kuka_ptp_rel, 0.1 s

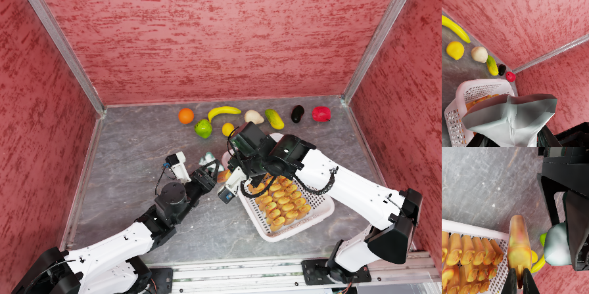R joints 50 90 90 -58 -1 -92, 250 -2 227, 32 41 -86, 52 68 52, 5. L joints -46 63 24 34 -12 -63, 276 63 223, 82 -57 -8, -21 -44 87, 41. Camera -107 44 890, 56 -1 -83, -5 -100 -2

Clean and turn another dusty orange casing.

R: PTP_REL {A1 0.00, A2 -0.03, A3 0.03, A4 -0.06, A5 0.03, A6 0.03}
R: GRIP(0.0)
L: GRIP(30.0)
